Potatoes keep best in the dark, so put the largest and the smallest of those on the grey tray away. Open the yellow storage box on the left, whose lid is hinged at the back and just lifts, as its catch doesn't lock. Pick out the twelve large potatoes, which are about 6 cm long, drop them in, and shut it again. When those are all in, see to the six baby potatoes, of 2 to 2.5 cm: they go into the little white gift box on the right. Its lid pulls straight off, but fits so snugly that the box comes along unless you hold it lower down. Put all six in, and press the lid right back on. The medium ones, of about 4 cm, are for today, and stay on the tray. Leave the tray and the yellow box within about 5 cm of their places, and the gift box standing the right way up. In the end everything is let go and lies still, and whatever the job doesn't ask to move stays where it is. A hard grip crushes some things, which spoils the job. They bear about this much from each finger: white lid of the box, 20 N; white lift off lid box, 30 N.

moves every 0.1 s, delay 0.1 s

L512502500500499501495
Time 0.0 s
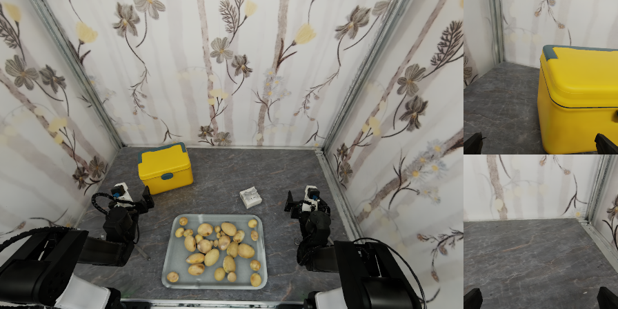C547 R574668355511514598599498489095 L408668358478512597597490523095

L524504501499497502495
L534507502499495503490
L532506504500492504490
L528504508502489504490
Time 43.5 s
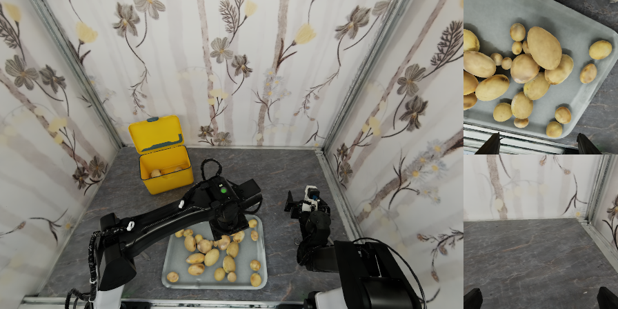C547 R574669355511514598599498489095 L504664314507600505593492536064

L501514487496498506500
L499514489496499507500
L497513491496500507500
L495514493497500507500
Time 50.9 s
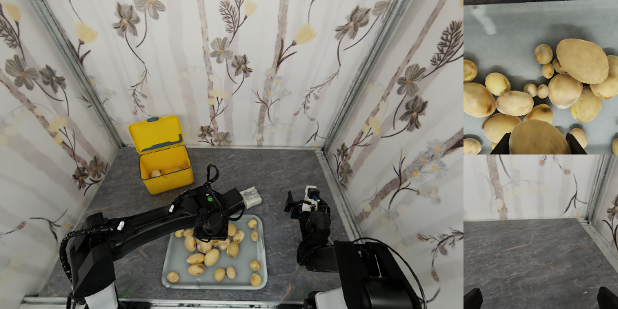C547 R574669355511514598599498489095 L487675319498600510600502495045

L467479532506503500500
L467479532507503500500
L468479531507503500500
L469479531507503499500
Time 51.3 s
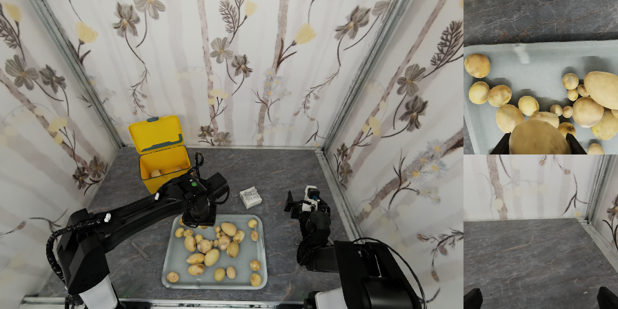C547 R574669355511514598599498489095 L478672328498599513600502496045

L470479532508503499500
L470478533508503499500
L471477534508503499500
L472476535509502499500
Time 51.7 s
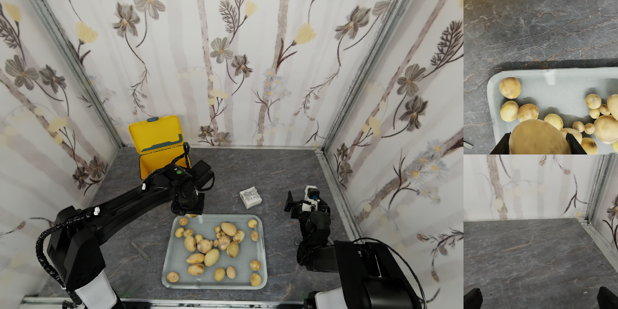C547 R574669355511514598599498489095 L466670339497599516600504495045

L474473537510502498500
L475472539510503498500
L475472540510503498500
L475474540510503498500
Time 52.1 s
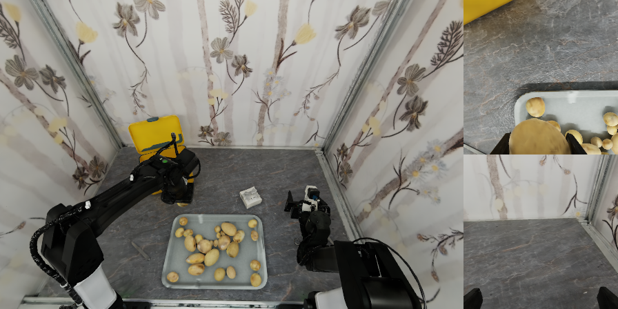C547 R574669355511514598599498489095 L457667348498598520600503496045

L475479539509503499500
L475483538507503499500
L476484539507503499500
L476483539507503498500
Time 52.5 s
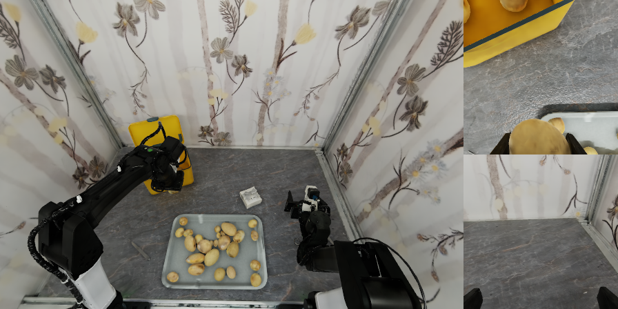C547 R574669355511514598599498489095 L447663358498596526600504496045

L477483539508503498500
L477484539508503498500
L477486540508503498500
L476487541508503497500
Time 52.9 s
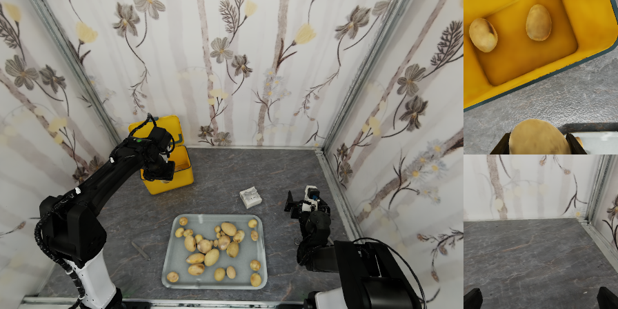C547 R574669355511514598599498489095 L438661369497595530600504496045

L476488541508503497500
L476489541508503497500
L476490541509503498500
L477495540509503498500
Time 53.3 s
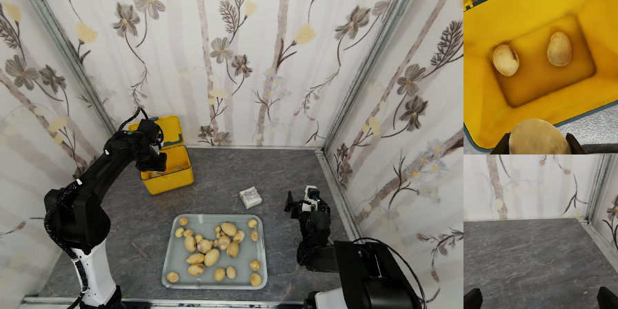C547 R574669355511514598599498489095 L427661381498594534600503496045

L478500539509503498500
L487498530508502498500
L492503525508502498500
L497505522509502498500
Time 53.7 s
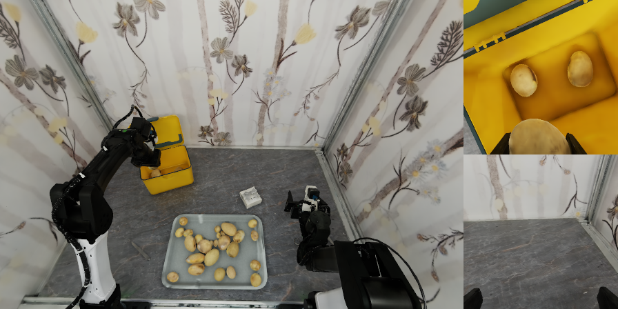C547 R574669355511514598599498489095 L420664388498593536600504496045

L497508521509502497500
L498508517507502497500
L497505516507501498500
L499503515507501498500
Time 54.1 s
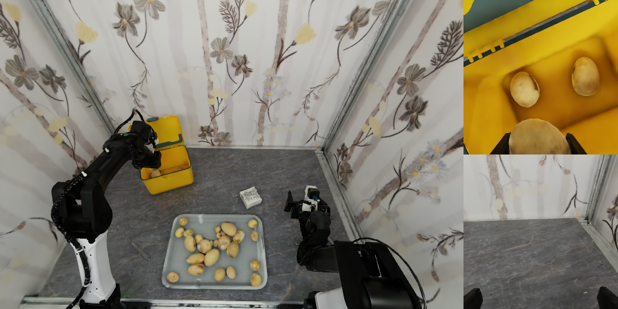C547 R574669355511514598599498489095 L419669391499592539600504494045

L501505512506501498500
L501504511506501498500
L501501511506500498500
L501499511506500498500
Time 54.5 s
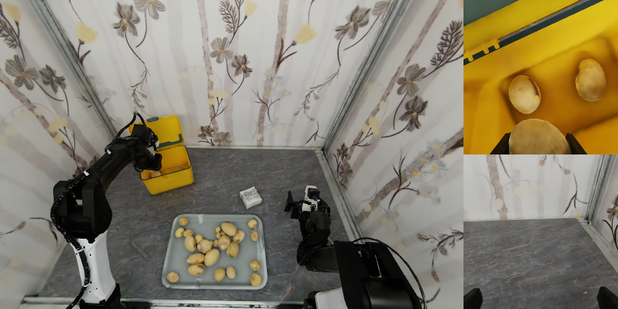C547 R574669355511514598599498489095 L419673391499592540600504494045

L501498511507500498500
L501496511506500498500
L501493510506500498514
L501488511506500498512
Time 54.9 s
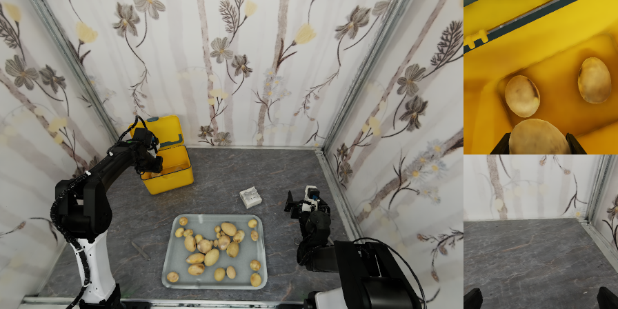C547 R574669355511514598599498489095 L419676391499591541600504494047

L501488510506500498507
L501489508505500498500
L500489508504500498500
L500490506504500498500
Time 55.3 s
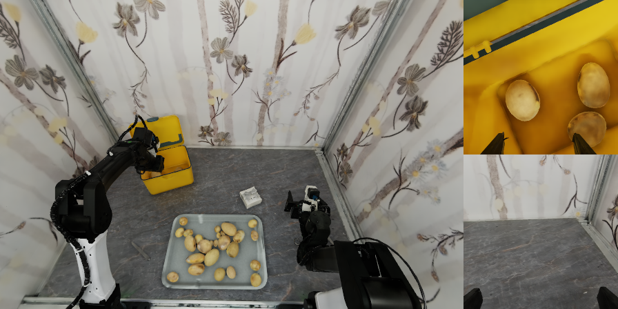C547 R574669355511514598599498489095 L419676393500590543600503494057

L500491505503500498500
L501491505503500499500
L501492503
L501493503
